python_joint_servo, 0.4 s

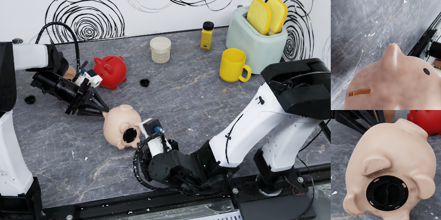R joints 94 87 25 26 58 36, 123 13 119, 82 49 -30, 49 -87 -7, 8. L joints -12 108 71 -67 55 10, 260 107 121, -30 -79 -54, -8 -55 83, 18. Camera -322 25 780, 64 -11 -76, -17 -99 0
right.servo_j([1.638, 1.516, 0.436, 0.453, 1.012, 0.625])
right.gripper.move(0.008)
left.servo_j([-0.207, 1.891, 1.231, -1.162, 0.961, 0.180])
left.gripper.move(0.018)

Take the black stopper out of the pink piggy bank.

right.servo_j([1.553, 1.567, 0.460, 0.542, 0.916, 0.551])
left.servo_j([-0.207, 1.883, 1.228, -1.159, 0.957, 0.178])
left.gripper.move(0.000)
